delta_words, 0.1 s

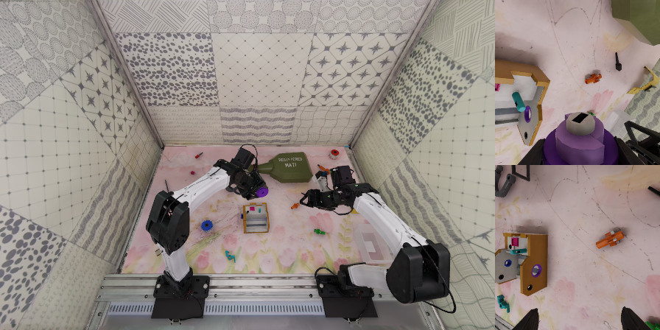R 254 738 404, -48 83 29, 87 48 8, 65. L 58 722 451, 60 79 11, 69 -58 43, 54. Camera 882, 0 77 63, 100 0 0

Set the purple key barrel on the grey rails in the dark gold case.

R right 30 down 17 near 25 ccw 5 tipleft 6 L left 4 near 9 tipaway 7 cw 6 tipleft 3 close 41
